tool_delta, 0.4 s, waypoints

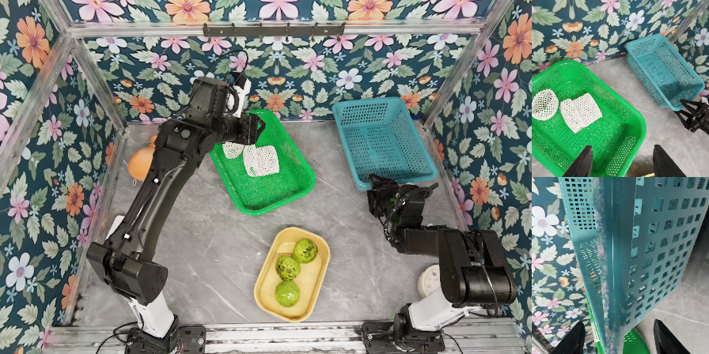R 323 867 505, -22 41 89, 8 91 -40, 58. L -34 603 521, 51 60 62, 85 -28 -44, 51. Camera 965, 0 85 53, 100 0 0

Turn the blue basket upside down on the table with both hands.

R504491503502502500458 L500500499500500500501
